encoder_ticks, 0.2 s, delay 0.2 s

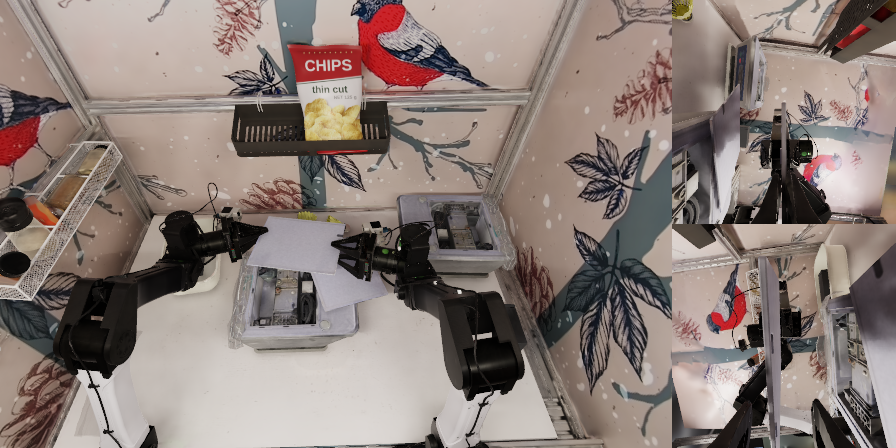R joints 9 100 52 43 -65 93, 394 -96 227, 28 96 -4, -12 -1 -99, 40. L joints -7 114 70 42 66 -94, 462 86 225, 29 -96 -3, 11 0 99, 4. Camera -125 -85 900, 67 -1 -74, -3 -100 -1
2146,3181,2645,2539,1305,3101,40,1966,3345,2840,2527,2797,978,4

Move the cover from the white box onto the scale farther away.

2144,3182,2653,2540,1307,3101,40,1966,3345,2840,2527,2797,978,0
